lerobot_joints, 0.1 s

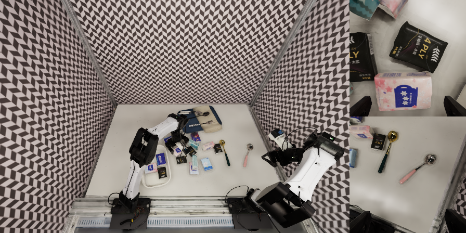R joints -51 67 75 -89 -29 -71, 183 -395 233, 44 20 -88, 38 -92 -2, 89. L joints -34 126 101 -73 12 112, 305 53 49, -22 -10 -97, -56 83 4, 87. Camera -113 69 885, 63 0 -77, 0 -100 -1
{"right_j1.pos": -50.5, "right_j2.pos": 67.4, "right_j3.pos": 74.6, "right_j4.pos": -88.7, "right_j5.pos": -28.7, "right_j6.pos": -70.6, "right_grip.pos": 100, "left_j1.pos": -34.2, "left_j2.pos": 125.7, "left_j3.pos": 101.3, "left_j4.pos": -72.5, "left_j5.pos": 11.8, "left_j6.pos": 112.2, "left_grip.pos": 98}

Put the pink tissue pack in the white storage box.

{"right_j1.pos": -50.5, "right_j2.pos": 67.4, "right_j3.pos": 74.6, "right_j4.pos": -88.7, "right_j5.pos": -28.7, "right_j6.pos": -70.6, "right_grip.pos": 100, "left_j1.pos": -34.2, "left_j2.pos": 125.8, "left_j3.pos": 100.5, "left_j4.pos": -70.3, "left_j5.pos": 12.2, "left_j6.pos": 111.7, "left_grip.pos": 98}
